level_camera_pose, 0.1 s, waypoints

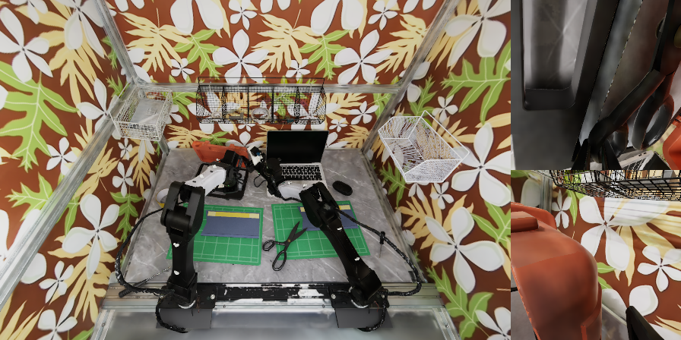R -44 730 696, -68 -13 72, 73 -18 66, 49. L -102 825 568, 8 93 36, -11 -35 93, 12. Camera 878, 0 78 63, 100 -1 0
R489683424432487572573482566049 L475706392508593536489465593012

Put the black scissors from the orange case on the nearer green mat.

R489683424431487572572480566048 L475698393510590542489459591000
